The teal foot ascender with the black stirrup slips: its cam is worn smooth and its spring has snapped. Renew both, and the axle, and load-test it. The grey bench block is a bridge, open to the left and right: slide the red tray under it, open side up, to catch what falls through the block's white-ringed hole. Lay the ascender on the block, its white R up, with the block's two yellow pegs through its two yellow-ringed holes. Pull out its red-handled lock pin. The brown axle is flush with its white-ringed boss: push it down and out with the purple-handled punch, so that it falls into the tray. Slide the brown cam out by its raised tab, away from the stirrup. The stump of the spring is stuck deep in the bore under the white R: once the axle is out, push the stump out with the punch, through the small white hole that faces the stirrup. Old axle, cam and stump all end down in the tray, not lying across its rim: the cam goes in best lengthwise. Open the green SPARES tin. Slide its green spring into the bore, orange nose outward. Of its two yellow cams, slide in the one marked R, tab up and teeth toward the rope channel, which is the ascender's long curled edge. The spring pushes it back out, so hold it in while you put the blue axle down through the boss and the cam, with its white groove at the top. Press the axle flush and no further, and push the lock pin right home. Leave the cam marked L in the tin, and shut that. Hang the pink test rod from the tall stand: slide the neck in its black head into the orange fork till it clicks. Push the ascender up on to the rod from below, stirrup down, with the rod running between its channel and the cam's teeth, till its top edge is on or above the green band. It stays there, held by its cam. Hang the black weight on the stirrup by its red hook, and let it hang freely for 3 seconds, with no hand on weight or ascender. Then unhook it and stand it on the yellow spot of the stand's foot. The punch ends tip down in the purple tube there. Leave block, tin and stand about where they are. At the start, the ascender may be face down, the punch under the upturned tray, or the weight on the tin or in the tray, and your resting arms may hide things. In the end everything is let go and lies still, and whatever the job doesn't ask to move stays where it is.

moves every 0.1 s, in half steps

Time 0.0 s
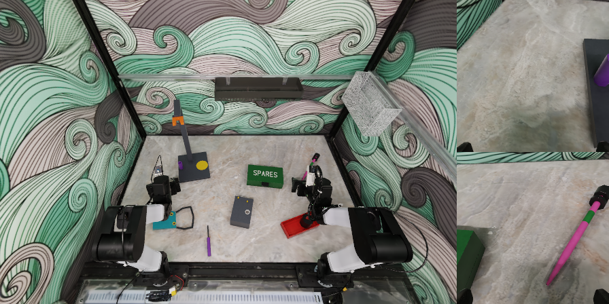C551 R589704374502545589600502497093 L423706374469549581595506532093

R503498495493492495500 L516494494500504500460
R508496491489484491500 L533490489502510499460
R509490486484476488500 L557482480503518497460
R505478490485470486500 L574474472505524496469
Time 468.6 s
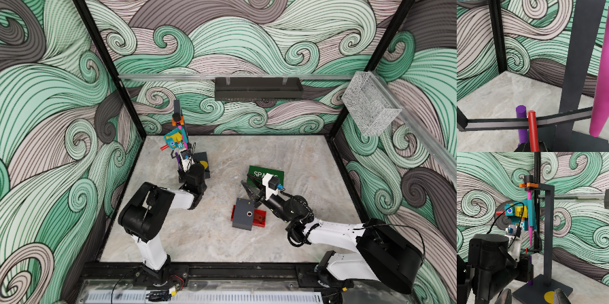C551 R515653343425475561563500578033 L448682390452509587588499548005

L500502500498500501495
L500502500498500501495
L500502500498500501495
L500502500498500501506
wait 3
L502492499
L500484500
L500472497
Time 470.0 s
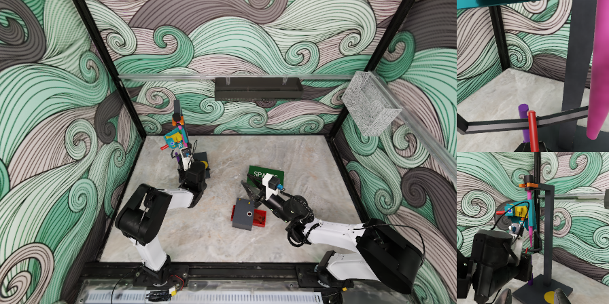C551 R515653343425475561563500578033 L448682389451513586587506549005

L503450500513500494500
L503450500515500492500
L502450499515500492500
L502450499517500493500
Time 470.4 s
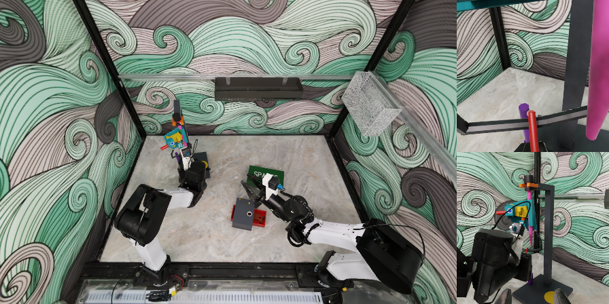C551 R515653343425475561563500578033 L448681389451514586587507549005

L502450499517500493500
L501450502517500493500
L500452500517500493500
L498452501519500491500
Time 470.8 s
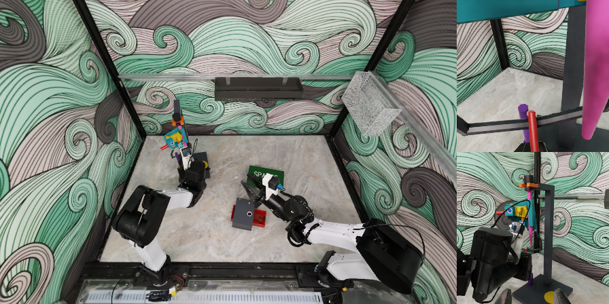C551 R515653343425475561563500578033 L448680389452514587588507548005

L498458501517498493500
L498466501515498492500
L500478503512498495500
L500482503510498496500
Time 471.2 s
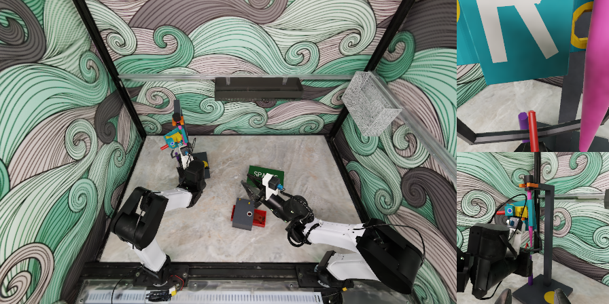C551 R515653343425475561563500578033 L449677389452511587588503548005

L498486501507498496500
L498490501
L497496500
hold
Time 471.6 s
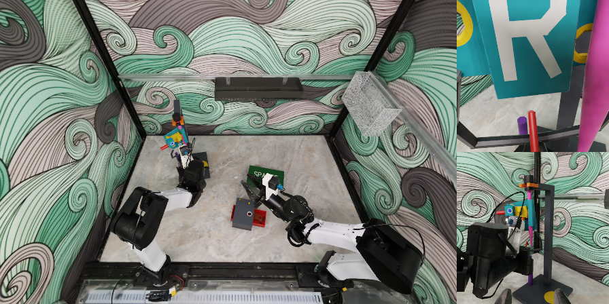C551 R515653343425475561563500578033 L448676389452510587588501548005

hold
hold
hold
hold
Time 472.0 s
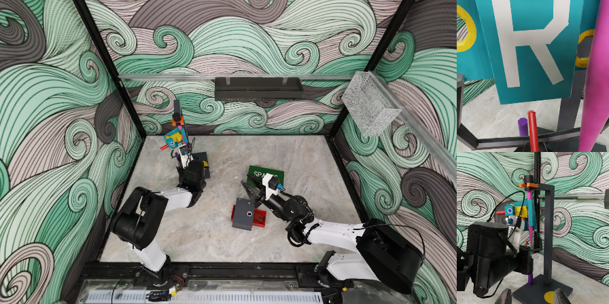C551 R515653343425475561563500578033 L448675389452509587587501548005

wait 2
L509500489
L517500477
L525500459
L533508444
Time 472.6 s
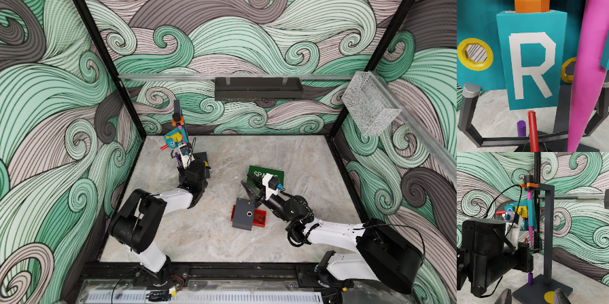C551 R515653343425475561563500578033 L451671387452506587587497549005

L537526430491502502500
L533548423487500506500
L536578447484502509500
L540600473484504509500
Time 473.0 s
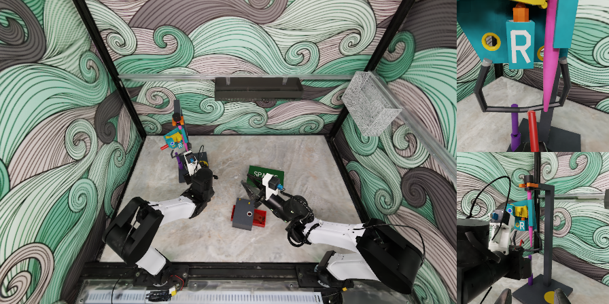C551 R515653343425475561563500578033 L459671378454505589588494546005

L525592492485502510500
L523598514485504510500
L522596531488506511500
L518580530491506508500
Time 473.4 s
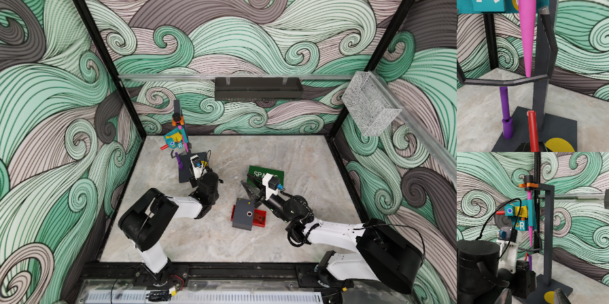C551 R515653343425475561563500578033 L463681380455507589589496545005

L518566551491508508500
L514544568494510505500
L511534565495508504500
L510540563492510507500
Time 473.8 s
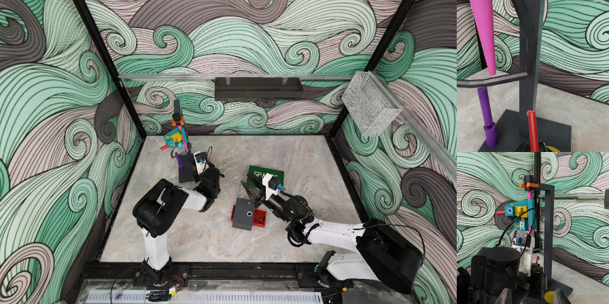C551 R515653343425475561563500578033 L464683389456506589589494545005

L512548556489512509500
L513552558488512511500
L511550543488512511500
L512546538489512509500
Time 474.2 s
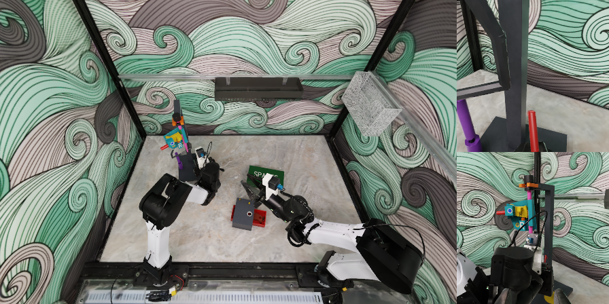C551 R515653343425475561563500578033 L465685397457506590590495543005

L512544532489510509500
L511542533491510508500
L509542529490510506500
L508544525490508506500
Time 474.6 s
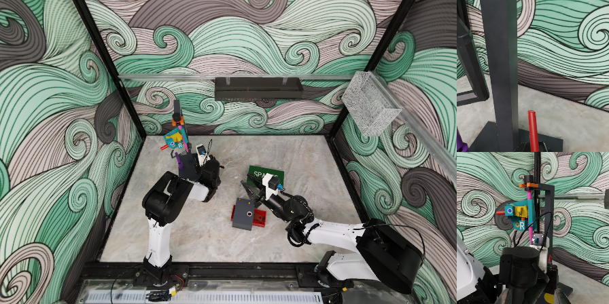C551 R515653343425475561563500578033 L465685401458506591591495542005

L508544522488508508500
L509552519488508508500
L508558515487508509500
L505558512487508509500
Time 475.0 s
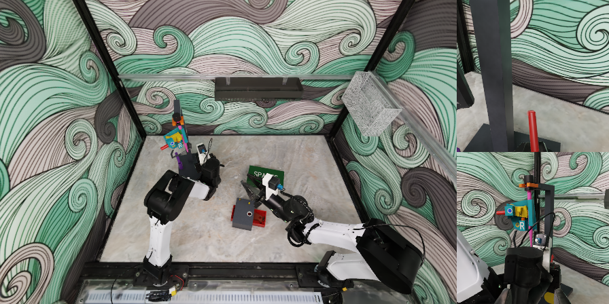C551 R515653343425475561563500578033 L466687403459506591591495541005

L505552509488508508500
L507544508491508508500
L505540506491506508500
L505538506492506507500
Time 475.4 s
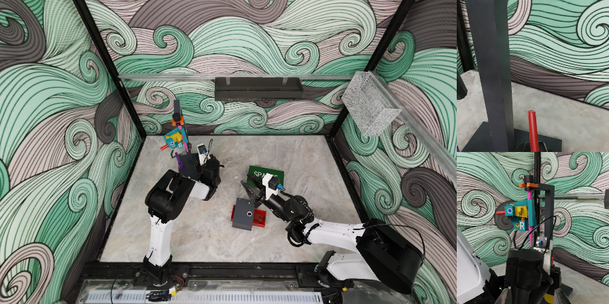C551 R515653343425475561563500578033 L466688404459507591591497541005

L505538506492506507500
L505532503491506505500
L503520503495504504500
L502506499
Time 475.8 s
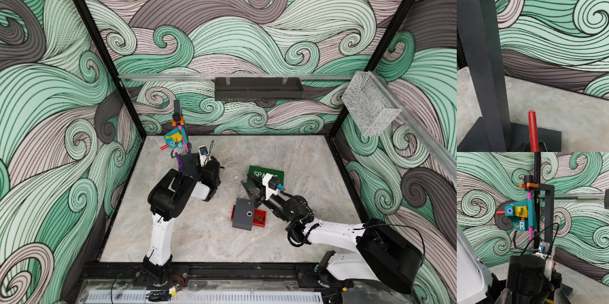C551 R515653343425475561563500578033 L466692405462508592592500538005

L499504498
L499504498
L497504497
L497504497
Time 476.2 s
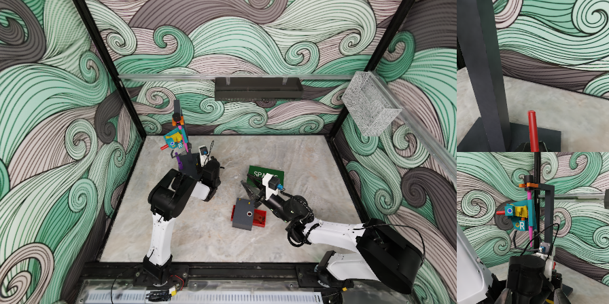C551 R515653343425475561563500578033 L467692405462508592592500538005

L497502497
L497502497
L497502497
L497504497
L497504497
L497508497
L497514497
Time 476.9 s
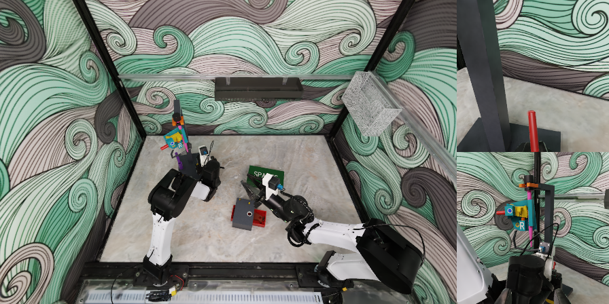C551 R515653343425475561563500578033 L467692405462508592592500538005

L496522498501498502500
L496526498
L495524497
L495518497
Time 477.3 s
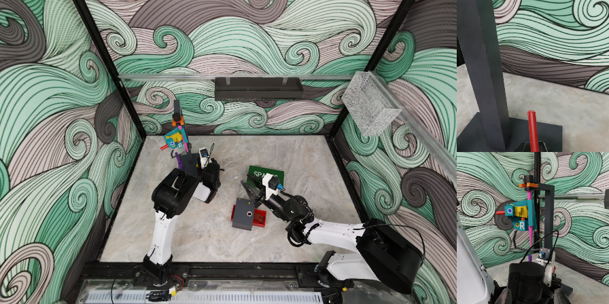C551 R515653343425475561563500578033 L466697405462508592592501538005

L496512498503498500500
L497508497
L497508497
L497506497
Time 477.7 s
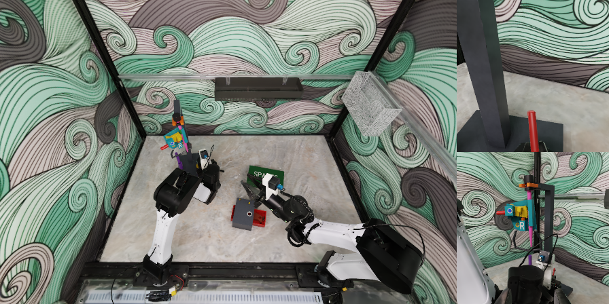C551 R515653343425475561563500578033 L466698405462507592592500538005

L497504497
L497504497
L497504497
L497504497
L497504497
L497504497
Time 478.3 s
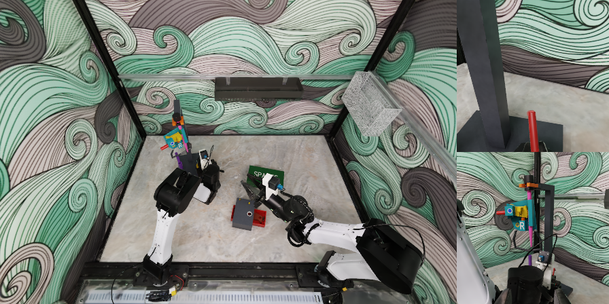C551 R515653343425475561563500578033 L466698405462506592592500538005

L497504497
L499504498
L499504498
L500504500
L502504499
L500504500
L500504500
L502504499
L502504499
hold
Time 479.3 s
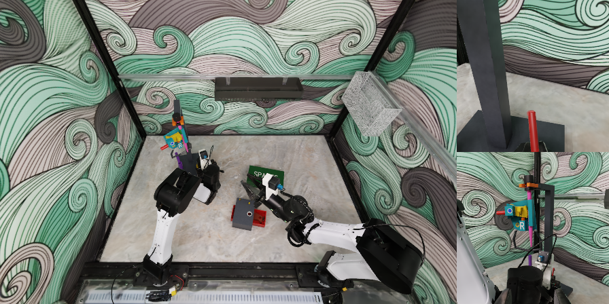C551 R515653343425475561563500578033 L466698404461506592592500539005

L500504500500500500519
L500504500500500500519
L502512499495502504511
L503526500488502508500
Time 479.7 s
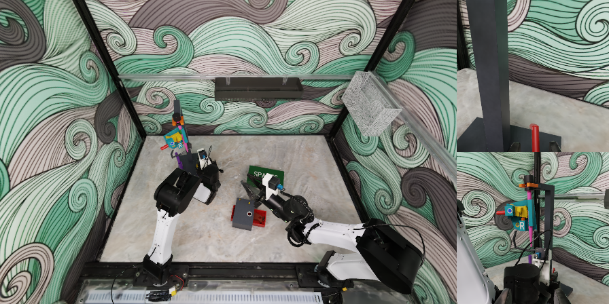C551 R515653343425475561563500578033 L466694404460501592592494540023

L503532500485502508500
L503532500485502508500
L511530485485504508500
L519526473488504505500
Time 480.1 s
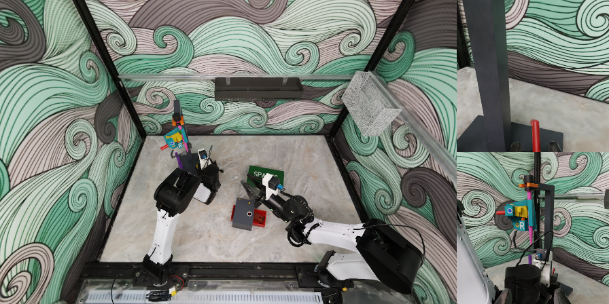C551 R515653343425475561563500578033 L466696404460503592592497540023

L522518452490502504500
L530506434494502502500
L529486430497500500516
L521464439502498496516
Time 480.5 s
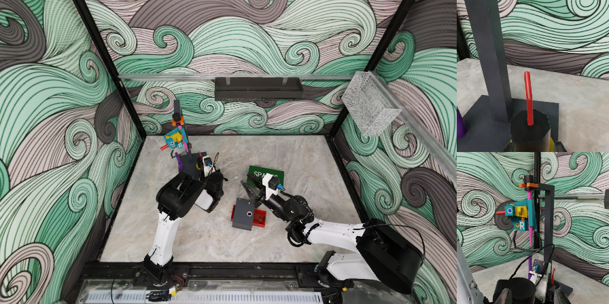C551 R515653343425475561563500578033 L471699395463507593593503537034

L513456451506496495509
L502468466503494495500
L502476463500494497500
L507472457
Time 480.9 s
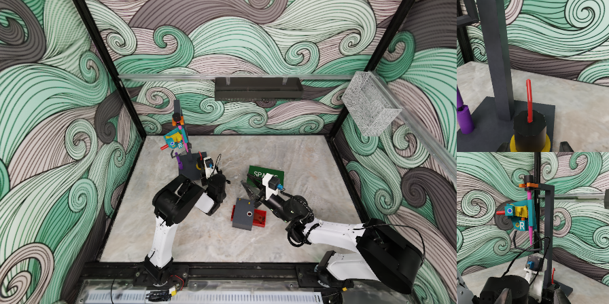C551 R515653343425475561563500578033 L473695390462506592593501538039

L507470457
L507474465
L499488477
L494498484
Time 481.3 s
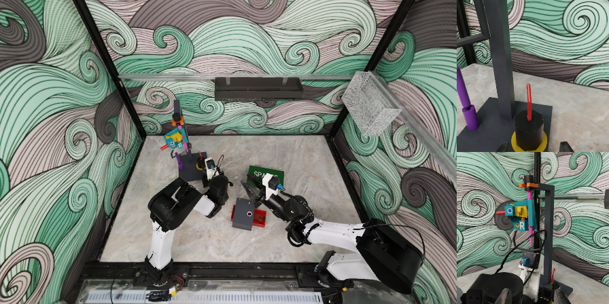C551 R515653343425475561563500578033 L475691386462505592592500538039

L494500487
L495498488
L496496490
L496496490
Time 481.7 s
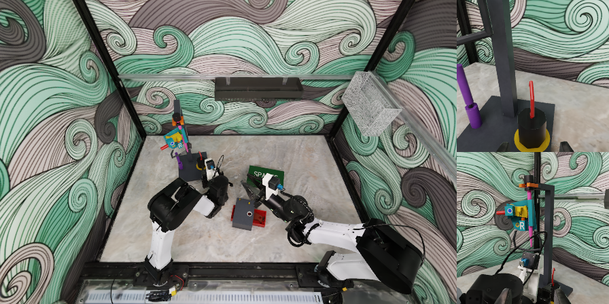C551 R515653343425475561563500578033 L474691386461506592592501539039

L498496491
L500498494
hold
hold
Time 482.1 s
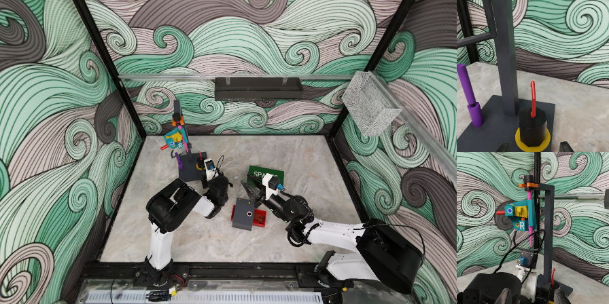C551 R515653343425475561563500578033 L474691385461506592592500539039

hold
hold
hold
hold
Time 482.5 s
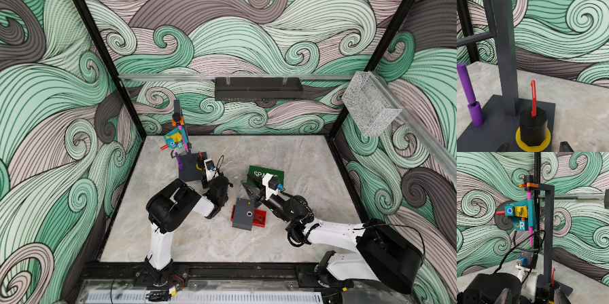C551 R515653343425475561563500578033 L474691385461506592592500539039

hold
hold
hold
hold
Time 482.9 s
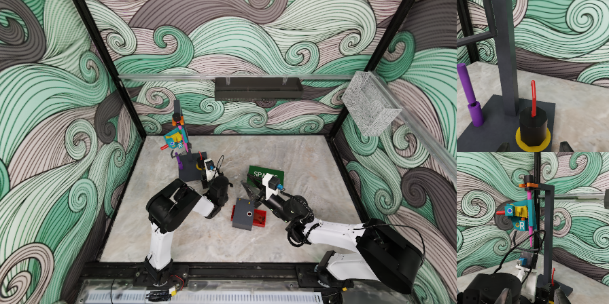C551 R515653343425475561563500578033 L474691385461506592592500539039

hold
hold
hold
hold
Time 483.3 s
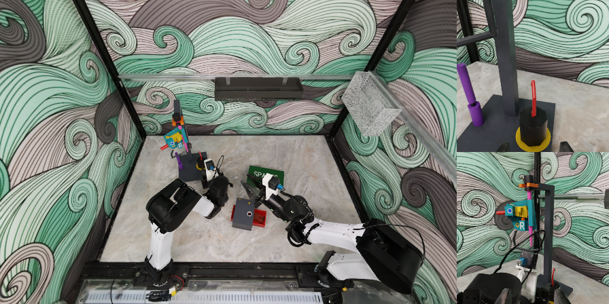C551 R515653343425475561563500578033 L474691385461506592592500539039

done
